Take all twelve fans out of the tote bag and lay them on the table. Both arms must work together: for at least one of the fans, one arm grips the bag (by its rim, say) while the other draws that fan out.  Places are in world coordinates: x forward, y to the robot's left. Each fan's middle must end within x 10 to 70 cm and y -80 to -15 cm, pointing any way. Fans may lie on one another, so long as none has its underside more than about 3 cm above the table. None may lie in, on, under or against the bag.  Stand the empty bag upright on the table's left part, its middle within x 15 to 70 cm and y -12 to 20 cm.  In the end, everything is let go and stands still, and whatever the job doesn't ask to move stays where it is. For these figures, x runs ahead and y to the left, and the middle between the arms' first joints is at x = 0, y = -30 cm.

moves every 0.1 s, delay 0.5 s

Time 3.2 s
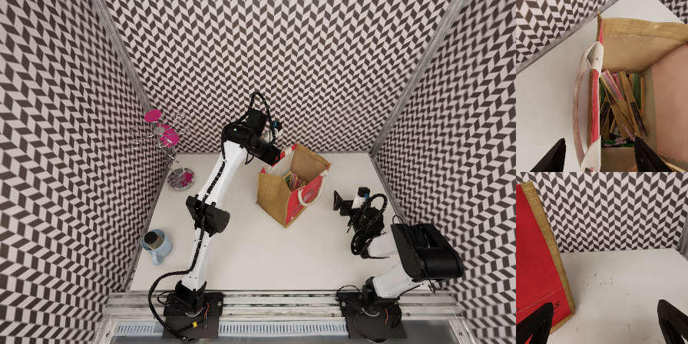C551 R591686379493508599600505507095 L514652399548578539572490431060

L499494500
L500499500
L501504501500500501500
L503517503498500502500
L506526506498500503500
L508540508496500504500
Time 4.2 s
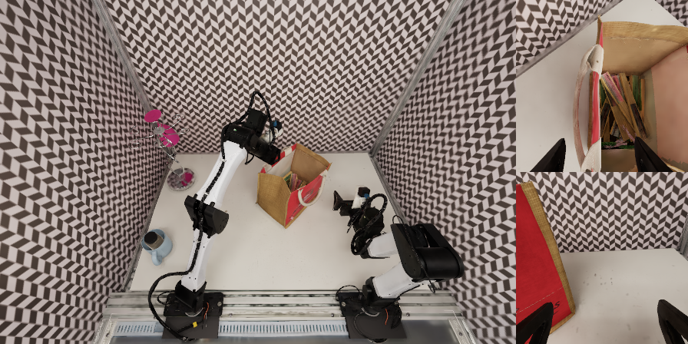C551 R591686379493508599600505507095 L514654399548578539572490431060

L503528509498498504500
L502527507497498504500
L501528506497498504500
L500529505496498505500
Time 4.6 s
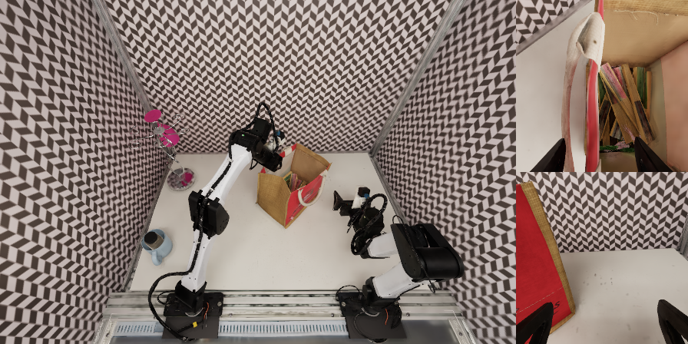C551 R591686379493508599600505507095 L517666400546581535571489431060

L499528504496498505500
L499525503496498504500
L499525503496498504500
L499523502496499504500
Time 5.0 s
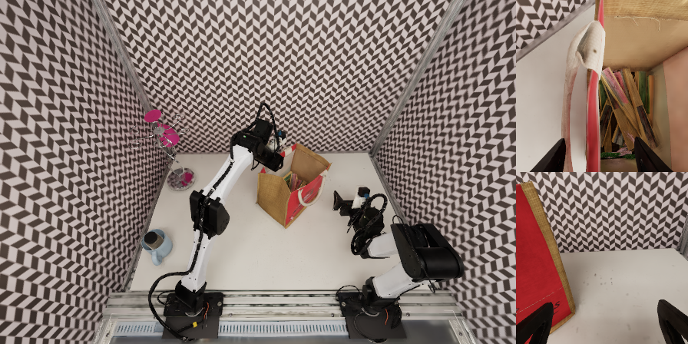C551 R591686379493508599600505507095 L518666402547580537571490431060

L500517501497499503500
L499508500
L500503499
L500502499
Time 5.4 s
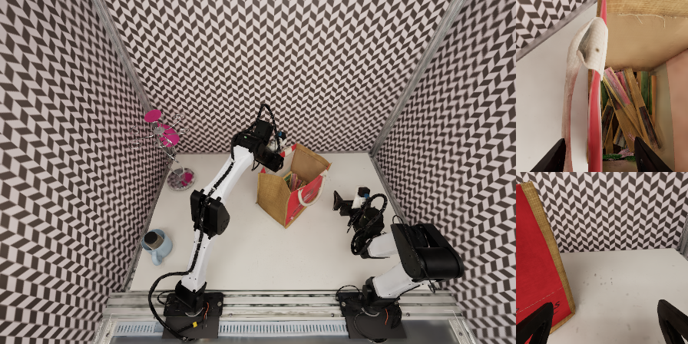C551 R591686379493508599600505507095 L518668402545581537572491431060

L500502499
L500502499
L500502499
L500502499
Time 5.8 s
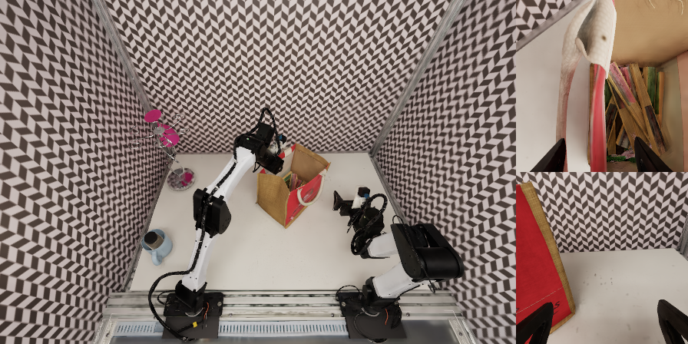C551 R591686379493508599600505507095 L518672403543583535573491432060

L500502499
L500502499
L500502499
L500502499
L500502499499500500460
L500502499499500500460
L500501499499500500460
L500500500499500500478
L500500500500500500488
L500500500500501500488
L500499500500500500488
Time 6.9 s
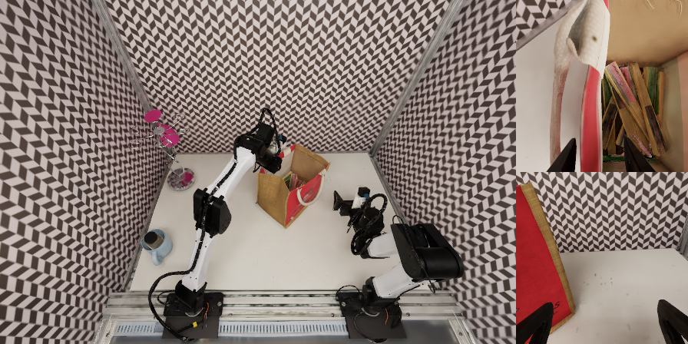C551 R591686379493508599600505507095 L518673403543583535573491432022

hold
hold
hold
hold
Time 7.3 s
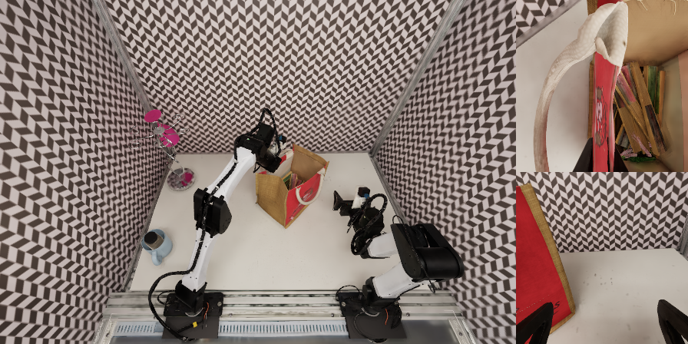C551 R591686379493508599600505507095 L518673403542584535573491432012

hold
R499498500498500500500 L499499497500498499490
R498495500496499499500 L498500494499496499490
R495487500492498498465 L494499486498491497490
R492481500488497497465 L490492479498485495490
R489482499481496495482 L483487472498479494490
R486491497474496494500 L478486471497473494490
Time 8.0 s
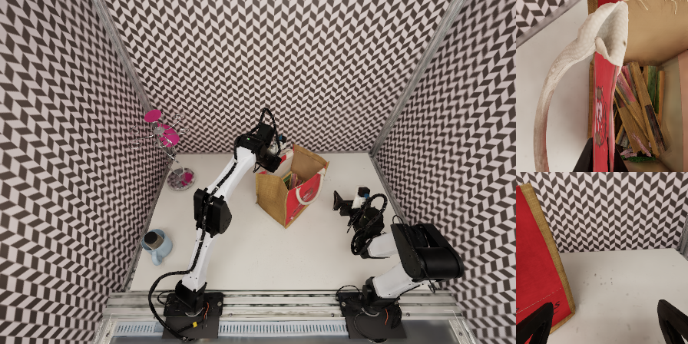C551 R591686379493509599600505507095 L518673403542584535573491432012

R485501495467496493500 L476488472497471494490
R485506492464495492500 L477490471497471494490
R488507489463496492500 L481490468497472493490
R490505486465497492500 L484489465497472491490
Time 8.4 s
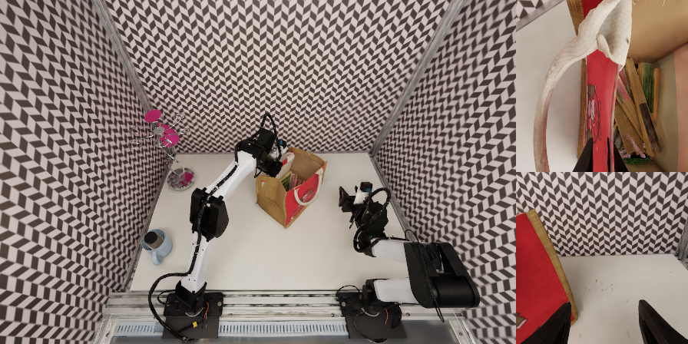C551 R590674380492510599600504508061 L519676397545583534576485437012

R490502484466497492500 L486489463497471490490
R490502484466496491500 L487489461498471489490
R491502484467496491500 L489489461499471489490
R491499482468496491500 L490489461500471488490
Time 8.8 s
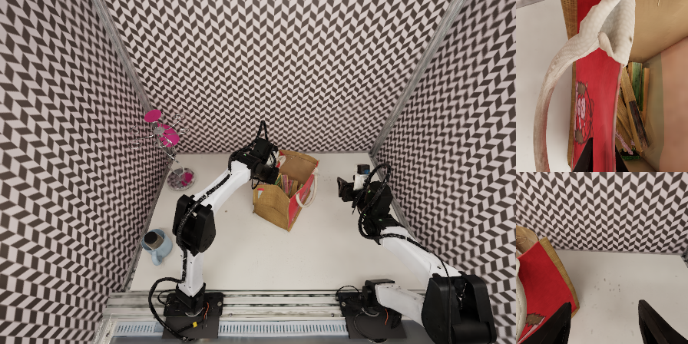C551 R584664382487532594599501514061 L513676388538582542589480458012

R489498480469496492500 L491488462501471488490
R488496479469496492500 L492488462501471487490
R481500474472495492500 L493488463502471487490
R475503469474494493500 L493489463503471487490
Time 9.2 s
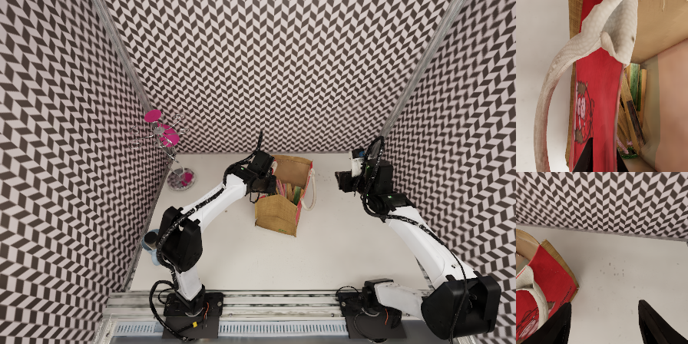C551 R580656382486555582598498518061 L510676376532581549595474482012

R465510462476492495500 L494489465504472487490
R459511461479492496500 L493489467505472487490
R453511461481492497500 L494489467505472488490
R450509462483492498500 L493489467506471488490
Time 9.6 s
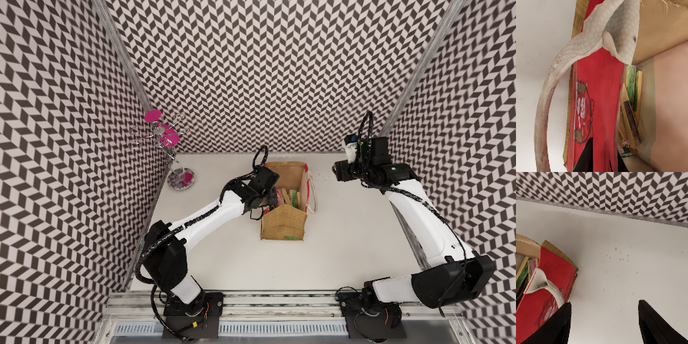C551 R574649382485572568597498524061 L508675363524580556594467506012

R451507465484493498500 L492489473506475489490
R453507466485494498500 L489490479506479489490
R459506469486495498500 L487489490506485491490
R463506471487495498500 L487489496506490493490
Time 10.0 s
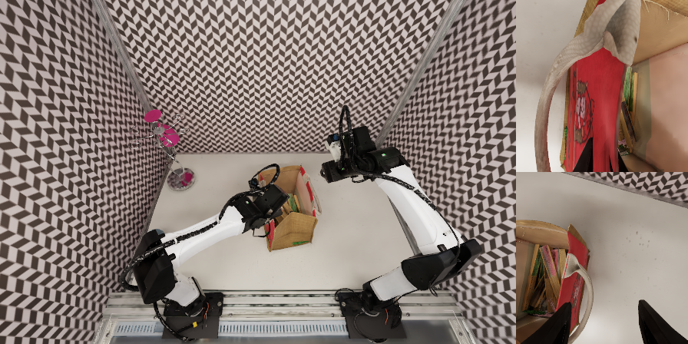C551 R558649373480583551593500537061 L509675351517577562588460526012

R475506477489497498500 L488489501505493495490
R483506481491498498500 L489489502505495497490
R494506486493500498500 L490489503505496497490
R499505490494501498500 L490490503505496498490
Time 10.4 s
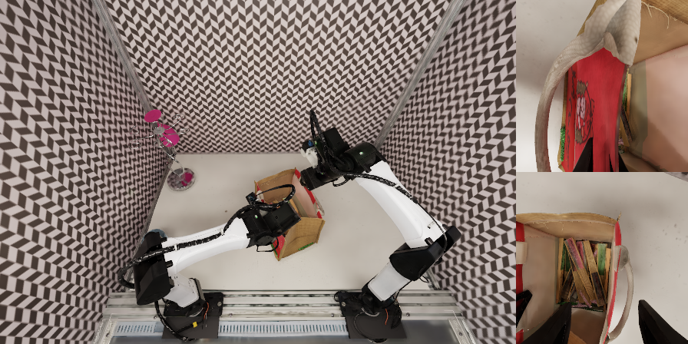C551 R539649364474588539588505548061 L510675343511575565579454540012

R501504493495501498500 L491490503505496498490
R501504494496501498500 L494493504505497500490
R501504494496501498500 L496496504504497501490
R501505494496501499500 L497498504503498501490
